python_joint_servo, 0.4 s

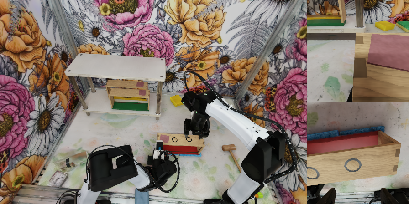R joints 28 98 93 -87 0 36, 264 -167 165, -4 -2 -100, -15 -99 3, 60. L joints -71 116 41 45 -68 -26, 266 -2 59, 98 -1 -19, -2 -100 -4, 7. Camera -113 50 790, 69 -3 -72, -1 -100 4
right.servo_j([0.481, 1.715, 1.619, -1.516, -0.004, 0.628])
right.gripper.move(0.060)
left.servo_j([-1.245, 2.020, 0.716, 0.779, -1.189, -0.457])
left.gripper.move(0.007)

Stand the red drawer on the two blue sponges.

right.servo_j([0.728, 1.978, 1.905, -1.515, -0.004, 0.984])
left.servo_j([-1.244, 2.057, 0.687, 0.723, -1.150, -0.416])
left.gripper.move(0.000)
